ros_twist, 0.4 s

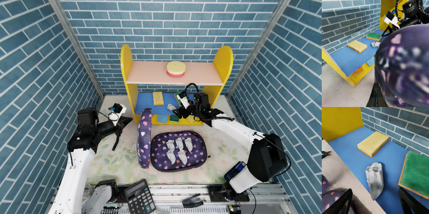R 432 -58 203, 61 60 -52, 70 -72 -1, 79. L 286 206 288, 60 -72 -35, -77 -64 1, 0. Camera -57 61 798, 64 -1 -77, -1 -100 1

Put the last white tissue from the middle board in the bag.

right_twist: {linear: {x: 0.029, y: 0.030, z: -0.044}, angular: {x: 0.00, y: -0.01, z: 0.00}}
right_gripper: {position: 0.080}
left_twist: {linear: {x: 0.000, y: 0.000, z: 0.000}, angular: {x: 0.00, y: 0.00, z: 0.00}}
left_gripper: {position: 0.000}
